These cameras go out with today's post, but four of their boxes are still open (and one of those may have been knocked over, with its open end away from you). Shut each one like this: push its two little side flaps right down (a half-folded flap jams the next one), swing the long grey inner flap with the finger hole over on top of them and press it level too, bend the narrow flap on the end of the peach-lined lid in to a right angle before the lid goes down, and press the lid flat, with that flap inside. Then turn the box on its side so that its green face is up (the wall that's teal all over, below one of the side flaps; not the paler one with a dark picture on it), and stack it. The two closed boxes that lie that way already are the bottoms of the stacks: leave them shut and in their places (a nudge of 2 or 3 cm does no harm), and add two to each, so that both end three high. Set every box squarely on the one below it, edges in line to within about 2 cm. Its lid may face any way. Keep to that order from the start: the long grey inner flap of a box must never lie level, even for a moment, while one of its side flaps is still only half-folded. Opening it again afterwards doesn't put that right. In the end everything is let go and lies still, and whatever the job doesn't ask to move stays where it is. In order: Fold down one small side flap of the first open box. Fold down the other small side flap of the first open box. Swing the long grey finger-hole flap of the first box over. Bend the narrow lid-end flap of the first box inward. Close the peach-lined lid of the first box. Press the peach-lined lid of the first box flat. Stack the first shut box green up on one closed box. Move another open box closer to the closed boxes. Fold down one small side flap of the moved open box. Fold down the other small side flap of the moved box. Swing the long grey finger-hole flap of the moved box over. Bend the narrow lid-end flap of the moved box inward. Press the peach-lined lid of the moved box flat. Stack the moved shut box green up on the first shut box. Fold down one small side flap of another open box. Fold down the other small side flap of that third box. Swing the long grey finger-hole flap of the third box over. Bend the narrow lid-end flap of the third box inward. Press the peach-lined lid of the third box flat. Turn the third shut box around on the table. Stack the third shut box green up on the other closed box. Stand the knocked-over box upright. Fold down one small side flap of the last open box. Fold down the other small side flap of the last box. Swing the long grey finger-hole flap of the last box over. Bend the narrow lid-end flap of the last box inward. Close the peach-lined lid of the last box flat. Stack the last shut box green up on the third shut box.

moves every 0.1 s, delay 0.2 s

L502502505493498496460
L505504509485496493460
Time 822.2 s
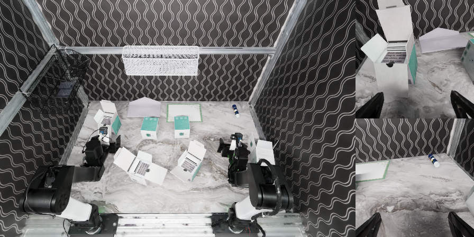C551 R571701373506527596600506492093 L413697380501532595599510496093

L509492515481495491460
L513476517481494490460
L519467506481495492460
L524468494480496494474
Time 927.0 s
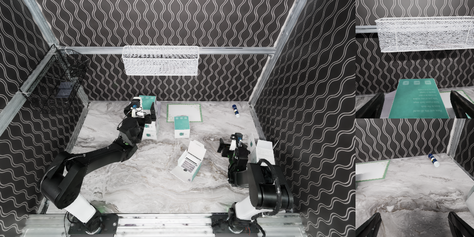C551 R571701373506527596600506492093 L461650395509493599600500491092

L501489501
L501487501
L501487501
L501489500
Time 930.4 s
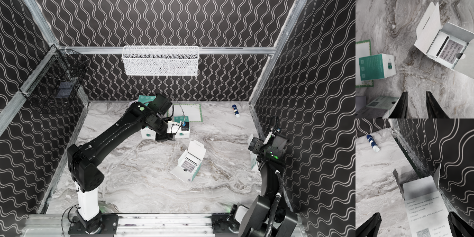C551 R607686356536565567588500452093 L501671357546588509490515402024

L503525480488509507491
L501521484490506506492
L499520485491504506494
L499519487491504505495
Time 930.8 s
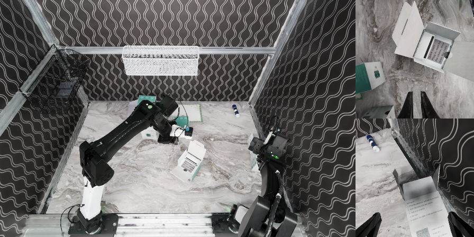C551 R607686356537565567588499452093 L503675353543590497479507403010

L500519488492503505500
L500520488492503505500
L500519490493502505500
L499513492494502503500
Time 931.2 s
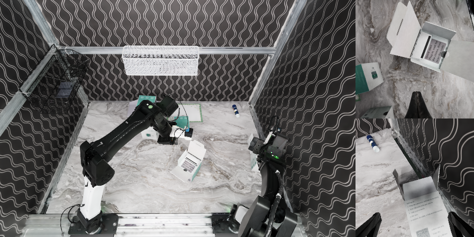C551 R607686356537565567588499452093 L503676352541591494477504403000

L498507495497501502500
L498502498
hold
hold
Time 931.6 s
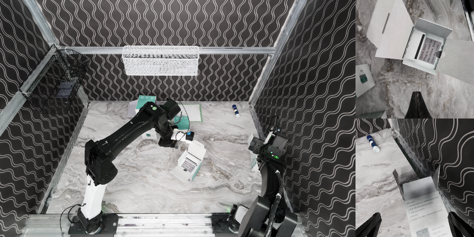C551 R607686356537565567588499452093 L503680349538592489475499403000

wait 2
L502515499502500498500
L504530498503501496500
L507535498506501494500
L514519501508500493500
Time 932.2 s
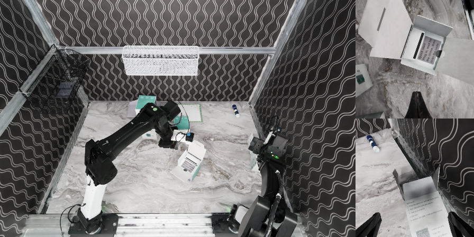C551 R607686356537565567588499452093 L502685348536592486475496403000

L520503503508498492500
L528487500508497493500
L529481495506496495500
L529489491505497497500
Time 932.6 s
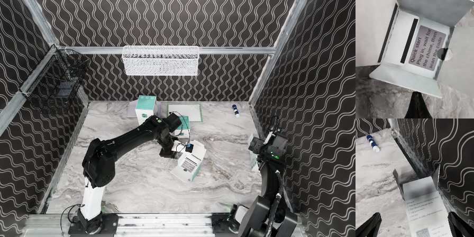C551 R607686356537565567588499452093 L504698345535592485473494404000

L528499492504497498500
L519509497504497499500
L511517502503497500500
L504518505502497501500
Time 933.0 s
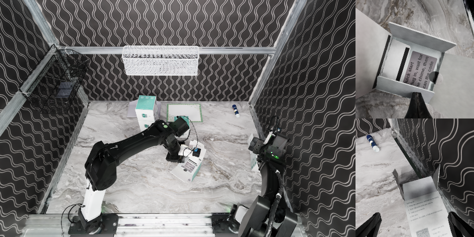C551 R607686356537565566588499452093 L512697339538591485471496404000

L501516507502497501500
L501508507503497500500
L500506507502497500500
L498498505501497502500
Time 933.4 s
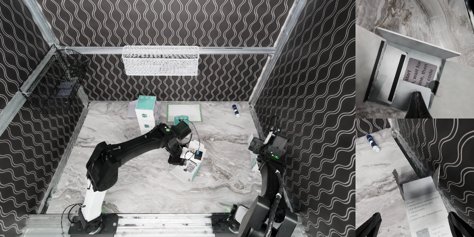C551 R607686356537565566588499452093 L513700338538591485471496404000

L496491503500497503500
L497470498500497504500
L498449495499496505500
L516443488501496503500
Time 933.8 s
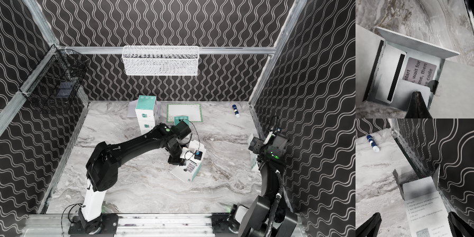C551 R607686356537565567588499452093 L513699337537592484472495404000

L530450478501496502500
L534480473500496503500
L534504476500495504500
L531516484501494503500
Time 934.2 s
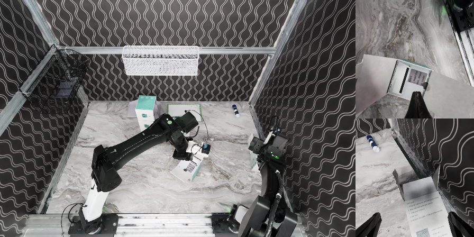C551 R607686356537565567588499452093 L521680334541590487471499404000

L523511496502493502500
L523514502504494498500
L525518504506495495500
L526524504506496494500
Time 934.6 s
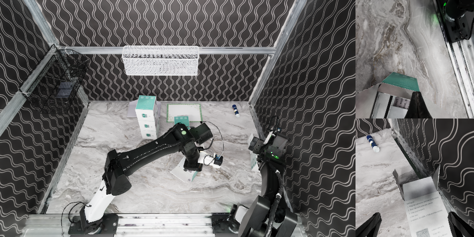C551 R607686356537565567588499452093 L530686325536592484471494404000

L516521504506498495500
L508511509506498494500
L495497518505498495500
L486481523505499495500
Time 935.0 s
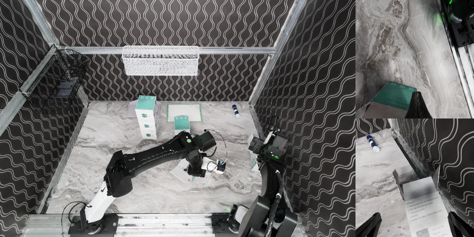C551 R607686356537565567588499452093 L533696322535592484471494404000

L478468529505499494500
L470464529504500495500
L471478527504500494500
L476493526505500493500
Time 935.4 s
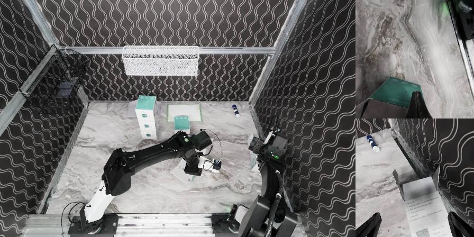C551 R607686356537565567588499452093 L529698327535592485472495404000

L485506519504500494500
L497508515505500494500
L505501511505500494500
L504503510505499496500
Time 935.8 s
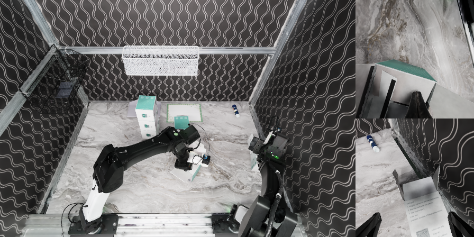C551 R607686356537565567588499452093 L520700332535592484473494404000

L503502509505499498500
L503502509504498498500
L500496507503498500500
L497490505502499501500
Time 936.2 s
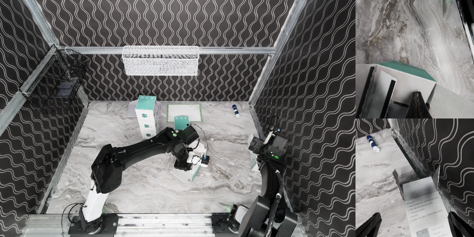C551 R607686356537565567588499452093 L520700332537591484472495404000

L493469506501500500500
L489449506500502498500
L482446514498505490500
L473454520496507483500
L471472518496506485500
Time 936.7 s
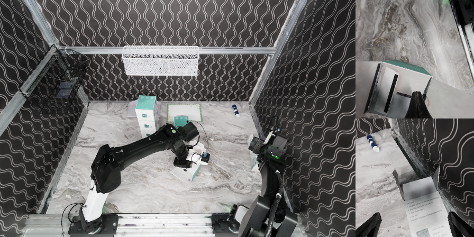C551 R607686356537565567588499452093 L519692333538591483470495405000

L478478512498505488500
L490481504500504490500
L495484499501504492500
L494485501501502493500
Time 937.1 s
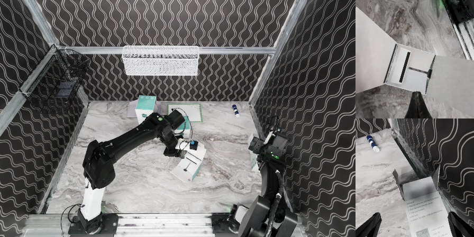C551 R607686356537565567588499452093 L511688340546586477468493406000

L493484506502501493500
L492483509503499493500
L493483508503499493500
L495483505503500494500
